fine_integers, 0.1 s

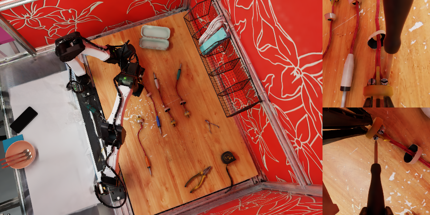R 264 113 116, 9 14 -99, 71 -71 -3, 18. L 309 194 46, 42 -68 -60, -84 -4 -54, 14. Camera 246 -350 1400, 9 24 -97, 94 -33 1
26351,11286,11562,-28113,-11617,-2038,1813,30904,19359,4647,17142,-20909,13418,1392

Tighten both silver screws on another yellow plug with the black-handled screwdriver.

26341,11292,11557,-28121,-11631,-2052,452,30749,19195,4733,17069,-20844,13496,726
